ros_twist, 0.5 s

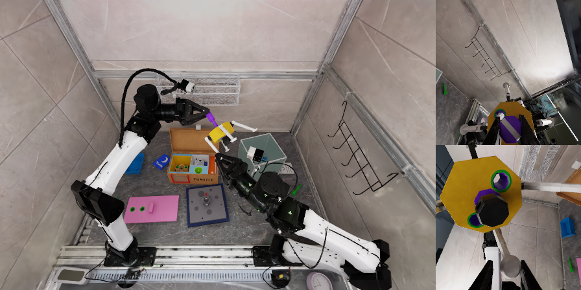R 200 -59 444, 75 66 8, 15 -6 -99, 28. L 342 -12 513, -5 -100 4, -49 6 87, 19. Camera -131 -48 905, 65 -1 -76, 0 -100 1

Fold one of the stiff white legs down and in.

right_twist: {linear: {x: -0.032, y: -0.058, z: -0.037}, angular: {x: -0.05, y: -0.12, z: -0.35}}
right_gripper: {position: 0.029}
left_twist: {linear: {x: 0.001, y: 0.001, z: 0.000}, angular: {x: 0.00, y: -0.01, z: 0.00}}
left_gripper: {position: 0.000}
